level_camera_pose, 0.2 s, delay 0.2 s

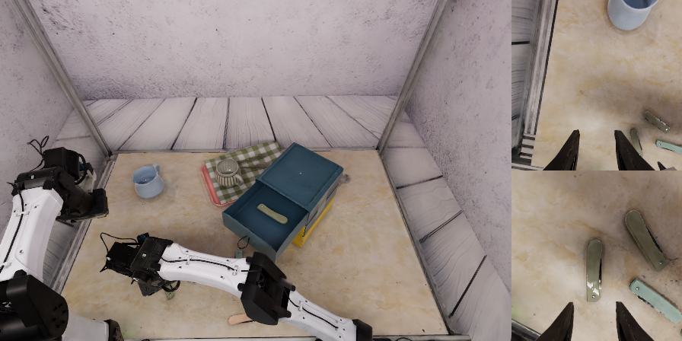R -266 806 310, -16 95 25, 86 1 52, 41. L -439 676 442, -6 94 33, 97 -2 23, 32. Camera 890, -1 75 66, 100 1 0
R433702328484595525586501552041 L390669361494594533597498523032

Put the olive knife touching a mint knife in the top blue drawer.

R433707328486595528586498551042 L390670360492595532597500524032
